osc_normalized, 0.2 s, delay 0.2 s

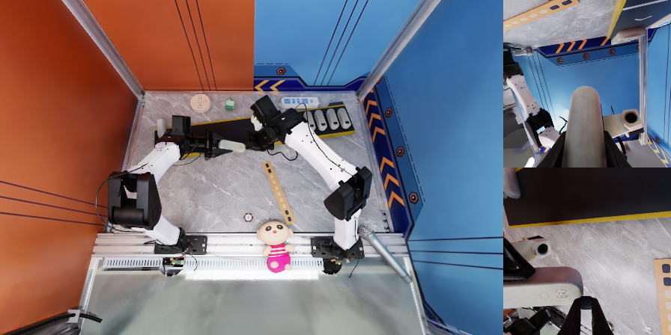R 351 46 177, 9 49 -87, 10 -87 -48, 11. L 350 122 180, 7 -98 -18, 99 4 16, 34. Camera 5 33 853, 36 0 -93, 2 -100 0

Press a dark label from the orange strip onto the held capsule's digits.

[-0.001, 0.001, -0.003, 0.004, -0.002, 0.005, 1.00, 0.000, 0.000, 0.000, 0.000, 0.000, 0.000, 0.68]
